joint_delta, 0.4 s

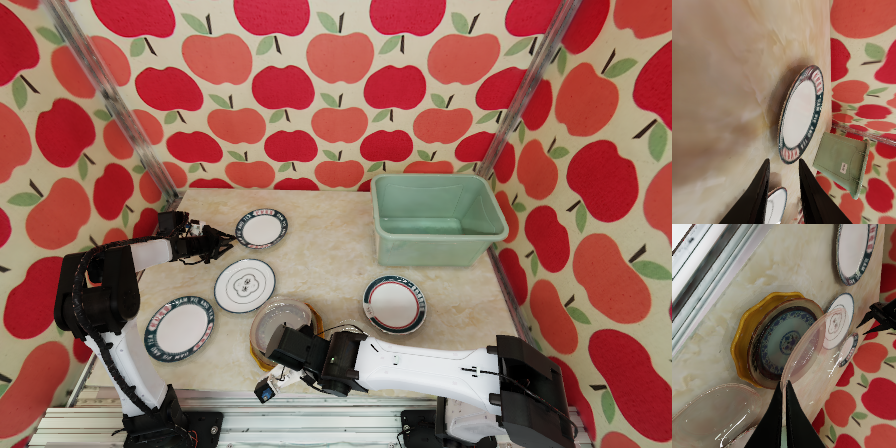R joints 74 85 57 -31 16 -63, 145 34 110, 40 40 -82, 62 54 56, 5. L joints 11 118 71 -6 42 -48, 488 278 45, 56 -58 -59, 41 -42 80, 30. Camera -54 -55 793, 63 0 -77, 0 -100 0

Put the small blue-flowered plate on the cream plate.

R468513422614446466495
